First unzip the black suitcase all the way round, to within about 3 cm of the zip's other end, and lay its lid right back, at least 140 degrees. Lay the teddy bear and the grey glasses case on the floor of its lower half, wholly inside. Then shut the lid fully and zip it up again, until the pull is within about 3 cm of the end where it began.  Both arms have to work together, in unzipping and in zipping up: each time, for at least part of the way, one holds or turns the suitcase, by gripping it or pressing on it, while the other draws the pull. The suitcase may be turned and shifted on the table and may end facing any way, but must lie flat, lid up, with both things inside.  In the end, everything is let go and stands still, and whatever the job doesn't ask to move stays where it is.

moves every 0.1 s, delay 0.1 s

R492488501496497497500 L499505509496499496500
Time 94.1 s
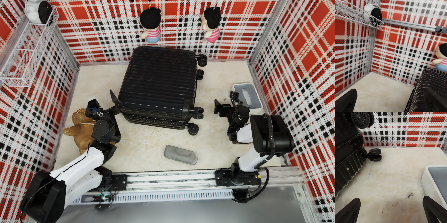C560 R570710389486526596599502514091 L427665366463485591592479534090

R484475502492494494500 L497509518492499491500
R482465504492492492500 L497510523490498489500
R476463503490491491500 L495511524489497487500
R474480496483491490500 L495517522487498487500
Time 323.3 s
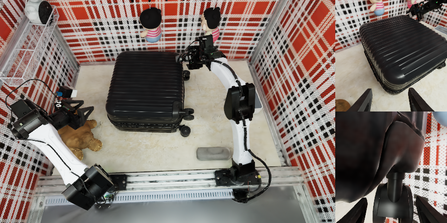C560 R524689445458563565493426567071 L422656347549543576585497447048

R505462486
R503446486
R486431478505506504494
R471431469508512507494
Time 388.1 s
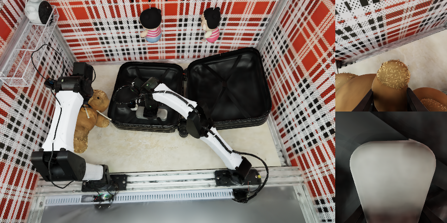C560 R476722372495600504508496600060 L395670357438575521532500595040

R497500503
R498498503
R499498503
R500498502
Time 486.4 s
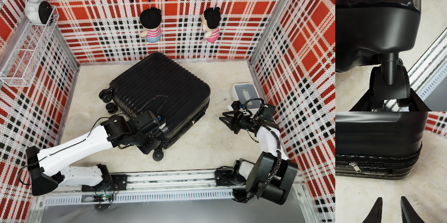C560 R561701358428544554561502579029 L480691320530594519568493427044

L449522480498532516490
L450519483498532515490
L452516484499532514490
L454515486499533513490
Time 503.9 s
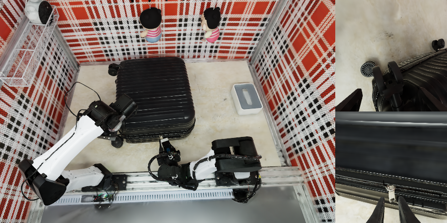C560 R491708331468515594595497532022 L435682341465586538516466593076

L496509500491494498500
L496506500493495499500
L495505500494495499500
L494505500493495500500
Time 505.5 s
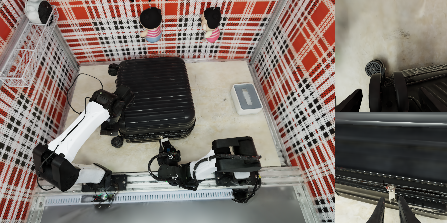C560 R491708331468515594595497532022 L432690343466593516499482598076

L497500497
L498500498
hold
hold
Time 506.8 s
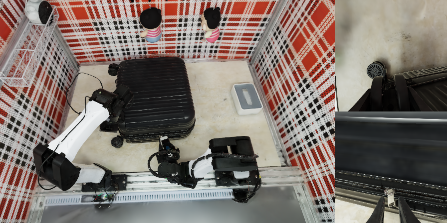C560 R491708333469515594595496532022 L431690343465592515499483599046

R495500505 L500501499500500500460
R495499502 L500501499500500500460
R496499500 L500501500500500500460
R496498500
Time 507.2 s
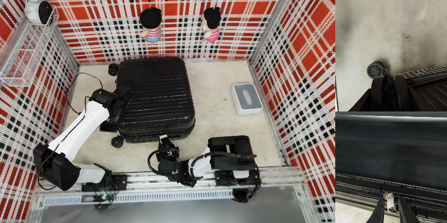C560 R490709335469515594595496532022 L431690343465592515499483599046

R496498500
R496499500
R497498501
R498498501
R498498501
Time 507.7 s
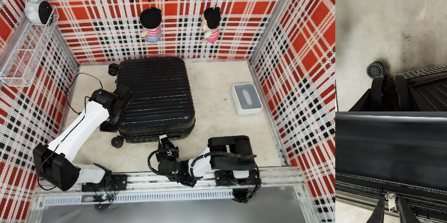C560 R490709335468516593594496533022 L431690343465592515499483599046

R498499500
hold
hold
hold
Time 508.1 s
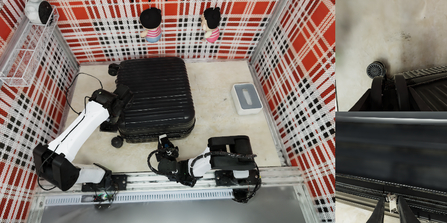C560 R489708335468515593594497533022 L431690343465592515499483599046

hold
hold
R501500500500500500477
R502500501500500500477
R501500500500500500492
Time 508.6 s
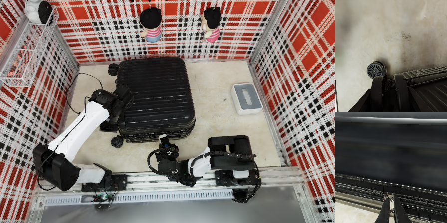C560 R489708335468515593594497533008 L431690343465592515499483599046

R501500500500500500493
R501500500500500500493
R501500500500500500493
R510499502501504500493
R520498504502507499493
R523498504502504500493
R527498504502501501493
R531498504502497501493
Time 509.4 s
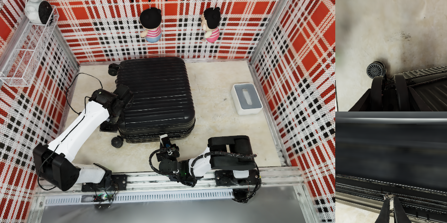C560 R490708335467515593594498534008 L431690343465592515498483599046

R533498503502494500493
R536499504501494499493
R536499504501495499493
R531499503501497498493
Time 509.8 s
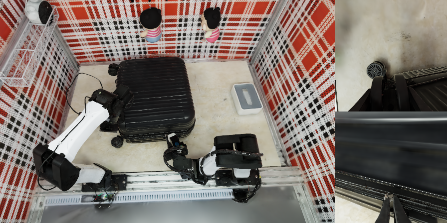C560 R498708336457515589590499544008 L431690343465592515498483599046

R528498503
R525498503501503498493
R524498503500505499493
R524498503500506499493
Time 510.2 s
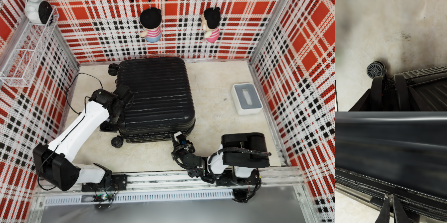C560 R503708337453515587588499548008 L431690343465592515498483599046

R524498503500507499493
R524498504501507499493
R523498504501507499493
R521498503501507499493
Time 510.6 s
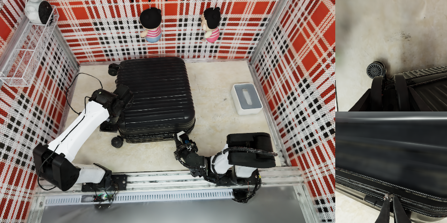C560 R506708337453517587588499548008 L431690343465592515498483599046

R519498503501507499493
R517498503501507499493
R516498503502507499493
R516498503502507500493
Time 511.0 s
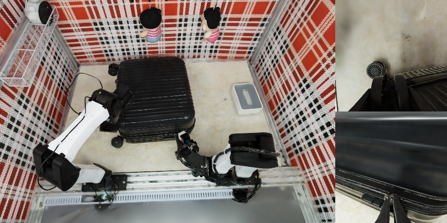C560 R507708337453517587588499548008 L431690343465592515498483599046

R516498503502507500493
R516498503502507500493
R516498503502507500493
R516498503502507500493
R522502504500510495493
R527505505498514491493
R532506505498515489493
R535507506498516488493
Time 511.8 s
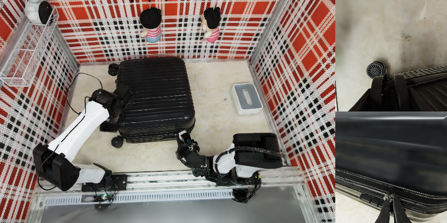C560 R508708337455519587589499546008 L431690343465592515498483599046

R535507505498514488493
R534508505498513488493
R530508503498507488493
R526508502497502487493
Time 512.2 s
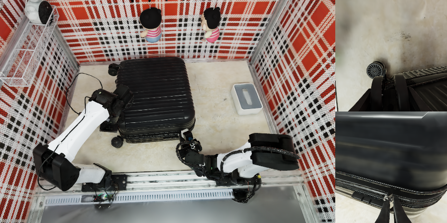C560 R512708338460525588591499542008 L431690343465592515498483599046

R522509500497495487493
R518510498496488488493
R516510496496484488493
R513511495496482488493
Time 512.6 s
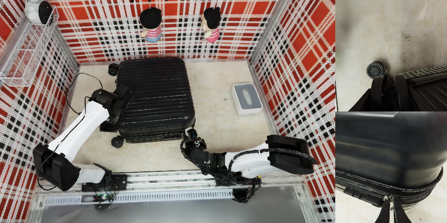C560 R517708338457531585589498545008 L431690343465592515498483599046

R509511494496481488493
R506512493495481489493
R503512492495480489493
R502512491495480490493
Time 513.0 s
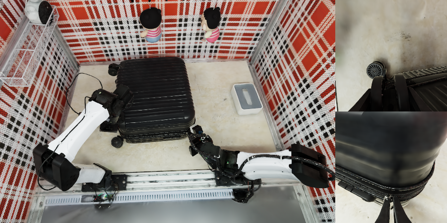C560 R522708340450536579584499554008 L431690343465592515498483599046

R503512492496481491493
R504511492497481492493
R503510494498482495493
R501509495499482496493
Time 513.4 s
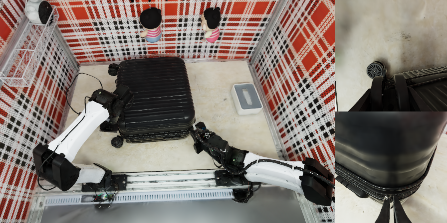C560 R525708342443539573579499562008 L431690343465592515498483599046

R500505496501483498493
R499501496502483499493
R498500497503483501493
R497500498505483502493
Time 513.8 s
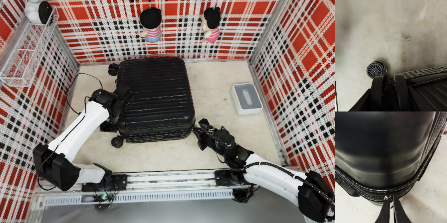C560 R528708345438539568574499568008 L431690343465592515498483599046

R496498500507483503493
R496496502508484504493
R496493504510484504493
R497492504511484505493
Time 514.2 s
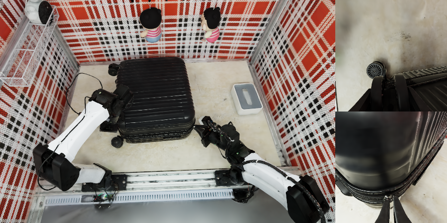C560 R530708349431535564568499574008 L431690343465592515498483599046

R496491503511483504493
R495491500511482503493
R495491498510481502493
R495493497508480501493
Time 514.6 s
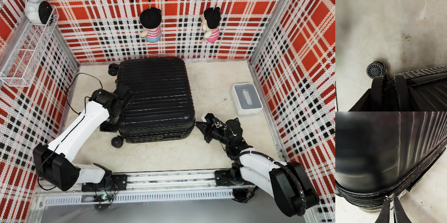C560 R531708352424530558560499580008 L431690343465592515498483599046

R495494497507479500493
R496494497507478500493
R496494497506477501493
R497495497506476501493
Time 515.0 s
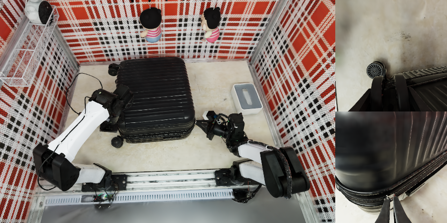C560 R531708354416528546548499588008 L431690343465592515498483599046

R497495499505476503493
R498495500505477504493
R498495504506481505493
R499496505506485505493
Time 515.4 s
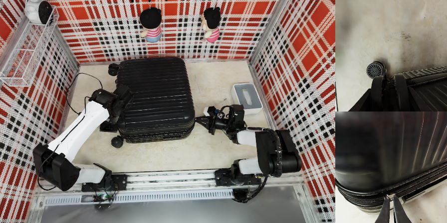C560 R531708358409526531532499595008 L431690343465592515498483599046

R499496505506489505493
R499496503505492504493
R499496504505496504493
R499496505504499504493
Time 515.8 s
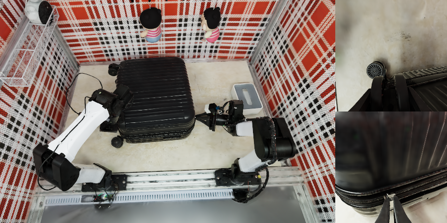C560 R531708361405522524524499597008 L431690343465592515498483599046

R500496507504501504493
R500496506504502503493
R500496507503503503493
R499496508503503504493
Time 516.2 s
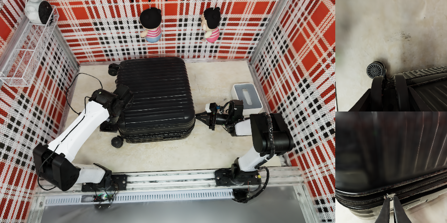C560 R531708362404518524524499597008 L431690343465592515498483599046

R498497507500503503493
R497498506497503502493
R499498504497503501493
R499498504497503501493
